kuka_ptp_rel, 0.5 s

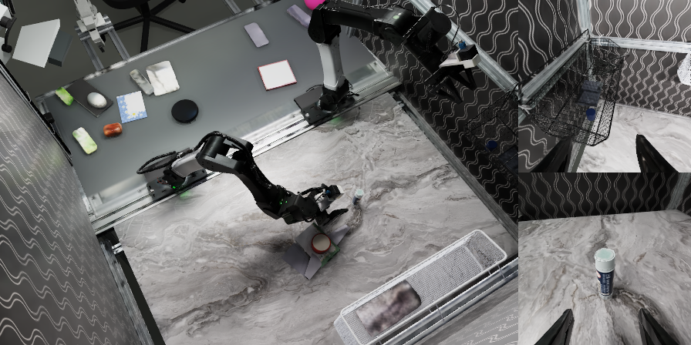R joints 38 126 65 37 -42 -15, 354 105 66, 14 95 -30, 99 -15 -1, 61. L joints 20 71 90 -36 6 1, 361 418 437, 93 24 -29, 25 -97 1, 60. Camera 729 -393 1390, -40 22 -89, 49 87 0

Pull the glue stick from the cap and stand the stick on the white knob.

END
